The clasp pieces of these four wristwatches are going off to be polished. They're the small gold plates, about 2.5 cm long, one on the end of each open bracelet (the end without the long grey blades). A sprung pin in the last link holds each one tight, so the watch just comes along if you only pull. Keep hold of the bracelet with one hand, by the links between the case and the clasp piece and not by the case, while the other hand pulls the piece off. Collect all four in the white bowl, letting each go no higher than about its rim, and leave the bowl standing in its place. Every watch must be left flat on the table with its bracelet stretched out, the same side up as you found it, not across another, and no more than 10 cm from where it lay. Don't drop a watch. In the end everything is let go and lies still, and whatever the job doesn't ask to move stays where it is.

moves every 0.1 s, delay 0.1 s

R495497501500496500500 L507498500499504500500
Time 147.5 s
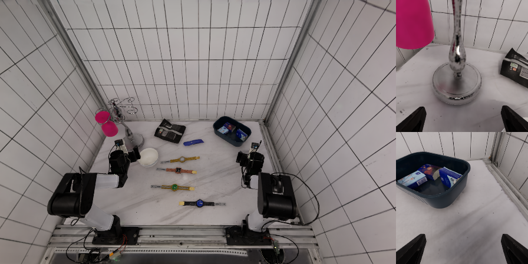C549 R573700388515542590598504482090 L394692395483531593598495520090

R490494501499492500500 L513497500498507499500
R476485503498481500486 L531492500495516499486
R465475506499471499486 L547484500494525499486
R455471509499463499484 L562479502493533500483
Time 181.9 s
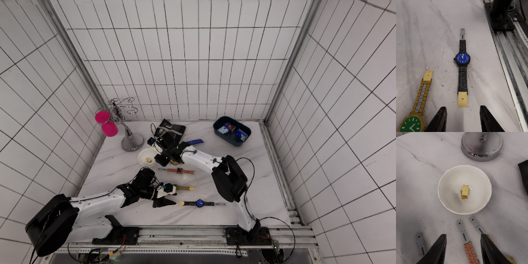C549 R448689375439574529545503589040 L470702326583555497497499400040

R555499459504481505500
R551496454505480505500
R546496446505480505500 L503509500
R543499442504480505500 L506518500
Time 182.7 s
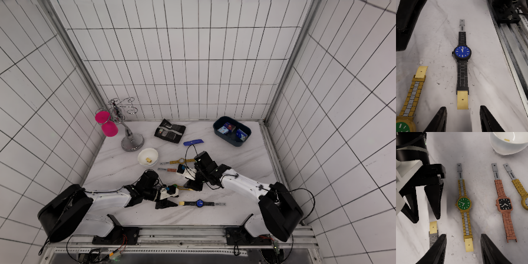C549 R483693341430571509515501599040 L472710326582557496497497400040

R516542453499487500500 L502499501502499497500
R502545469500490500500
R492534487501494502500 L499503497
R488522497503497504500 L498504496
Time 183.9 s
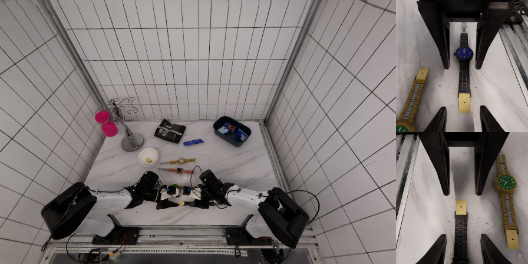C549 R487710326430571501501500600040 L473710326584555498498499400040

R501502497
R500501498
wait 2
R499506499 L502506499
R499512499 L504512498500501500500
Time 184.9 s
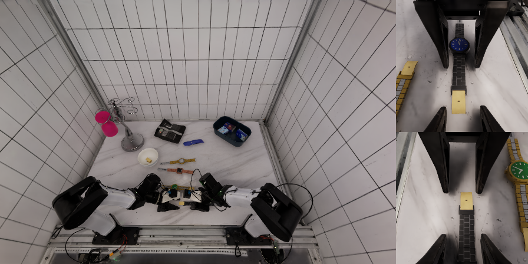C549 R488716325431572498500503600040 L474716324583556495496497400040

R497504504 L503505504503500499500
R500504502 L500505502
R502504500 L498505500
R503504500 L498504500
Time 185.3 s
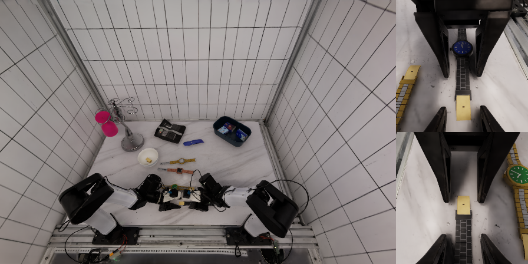C549 R486717326429570499500501600040 L475717326584554496496500400040

R503504500 L498505500
R503503500 L498505500
R503503500 L498505500
R503503500 L498504500
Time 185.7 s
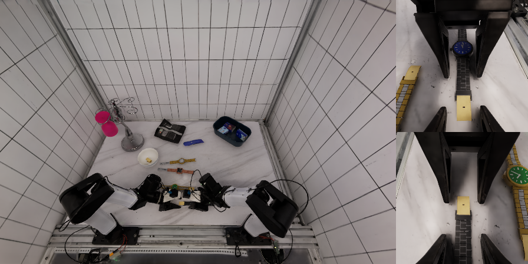C549 R486717326429570500500500600040 L475717326584554497496500400040

R503503500 L497504499
R503503500 L497504499
R503503499 L498504499
R503503499 L498504499
R503503499 L498504499
R503503500 L498504499
R502503500 L498503498
R501502500 L498503498
R501502499 L498503498
R501502500 L498502499
R502502500 L499502499
R501502500 L499502499
R501502499 L499502499
R501502499500500499460 L499502499499500500460
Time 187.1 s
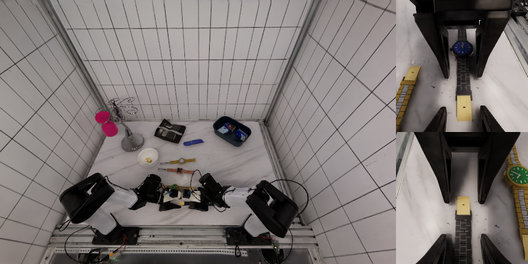C549 R486717326429570500500500600040 L475717326584554497495501400040

R501501500500500499460 L499502499499500500460
R502502500500500499482 L498502498499500501483
R502502499500500499483 L498502498499500501485
R501502499499500499483 L499502498499500501485
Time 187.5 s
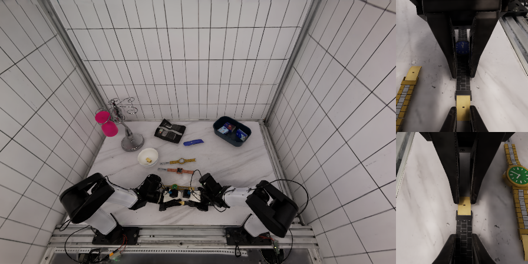C549 R486717326428570500500500600018 L475717326584554497496501400016

R501502499 L499502498499500501485
R501502499 L499502498
R501501499 L499502498
R501501499 L498502499
R501502499 L498502498
R501502499 L499502499
R501502499 L499502499
R501502499 L499502499
R501502499 L498502498
R501501499 L495500499
R501502499 L491498499
R502502499 L486497498
R502502500 L481495498
R503502499 L477493499
R503502500 L477491500
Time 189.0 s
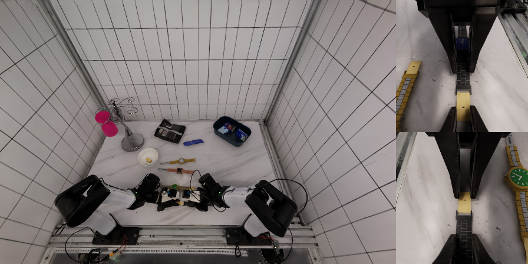C549 R486717325428570499499501600018 L473716326583555497496501400016

R503502500 L481490498
R503502499 L484488498501503497490
R503502499 L488488498502503496490
R503502499 L491487499502503495490
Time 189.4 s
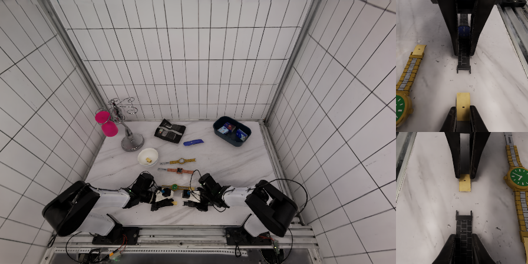C549 R486717325428570499499501600018 L464716326581558497498497400016

R503502500 L497487500503503494490
R503502500 L501487501504503494490
R503501500 L504487502504503494490
R503501500 L504487503504502494490
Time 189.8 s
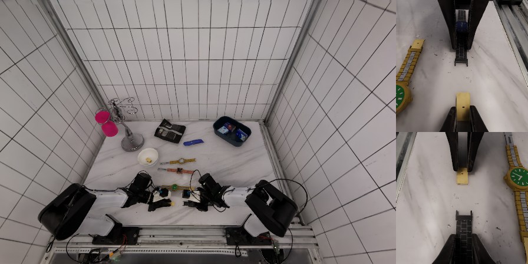C549 R486717325428570499499501600018 L462716325581559496498496400016

R503501500 L504487504505502494490
R503502499 L505486504505502494490
R503502499 L505487504505502494490
R503501500 L505487505504502494490
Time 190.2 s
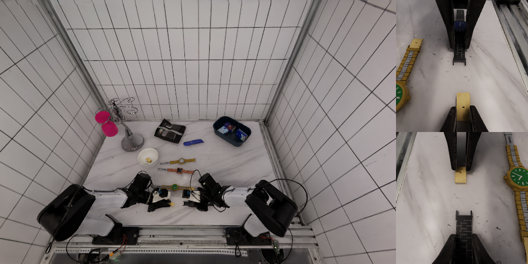C549 R486717325428570499499501600018 L462716324581559495497496400016

R503501500 L505489505504501495490
R503501499 L505492505504501496490
R503502499 L504493505503501497490
R503502499 L503496503
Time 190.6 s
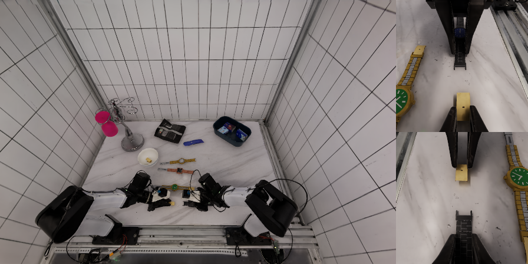C549 R486717325428570499499501600018 L462714325583556495496498400016

R503501500 L502498503
R503502500 L501499503
R503501500 L501499503
R503501500 L501500502
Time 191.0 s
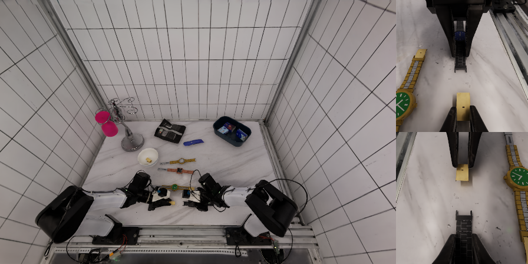C549 R486717325428570499499501600018 L463713325584555495495499400016

R503501499
R503501500
R503502500
R503502500
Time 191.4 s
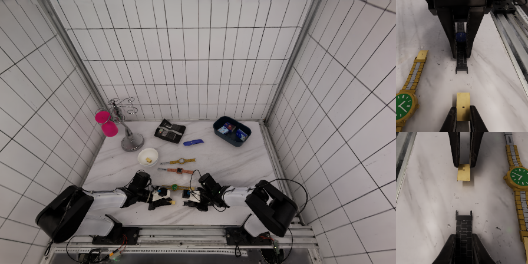C549 R486717325428570499499501600018 L463713326584554496495499400016

R503501499
R503501499
R503502500
R503501500500500499523
R503502500500500499523
R502502500500500499519
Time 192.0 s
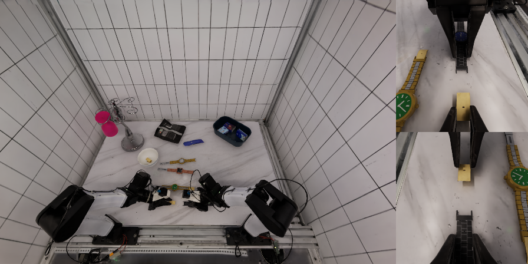C549 R486717325428570498498501600030 L463713326584554495495499400016

R502502502
R502502503
R502502503
R502494502 L499491500
R502486502 L498482500
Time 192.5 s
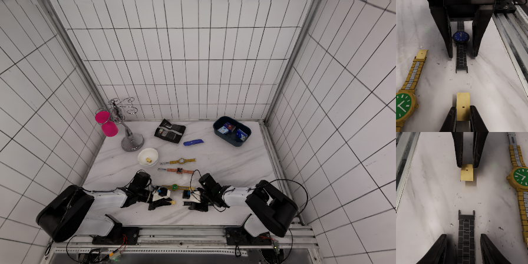C549 R486717325428570497497501600039 L463713326584555495495499400016

R502464503 L495458502500498501490
R498442503 L491441503499497502490
R498424517503501509500 L477442519497488507490
R501418529503501515500 L464456532492479512490
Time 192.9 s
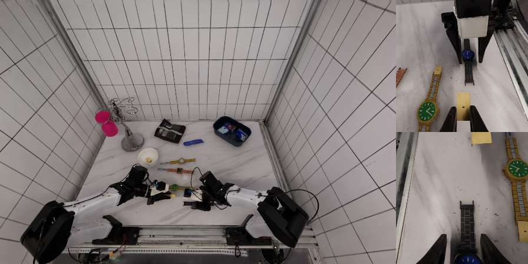C549 R490710325433575499502503600039 L463696330586552502498507400016

R513444542502501520500 L453483545487470517490
R517468548502498525500 L450499552486466519490
R506495536504494524500 L450507558485463519490
R491506525507491522500 L450507564485461519490
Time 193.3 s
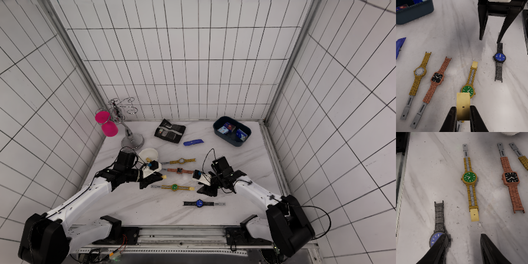C549 R500700340427568506515508599040 L451685349576561523526504404016

R478500512512488519500 L449504568486460517490
R477492512514490517500 L448503571486459516490
R478479515516492516500 L449517566486461514490
R481476514515494514500 L451531562487463513490
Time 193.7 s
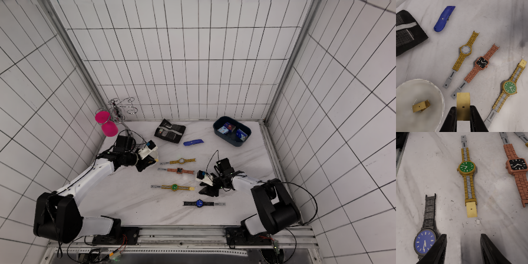C549 R500709341423563501511512599040 L438685372553575539560500420016

R483475511513494513500 L461546542489473510490
R484476509511494512500 L470550530494481507490
R485477508510495511500 L481537518499489504490
R485478507510495511500 L487527511501493502490
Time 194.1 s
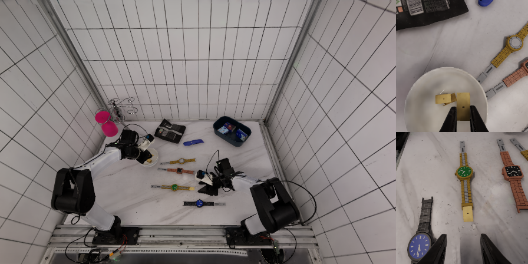C549 R499709343421561502510509599040 L428697385536584540577497436016

R487480507509496510500 L492516506502496502490
R490483506507496508500 L494509504501497502490
R493487504505497505500 L494506501501497502490
R496491503504498503500 L495507499499497501490
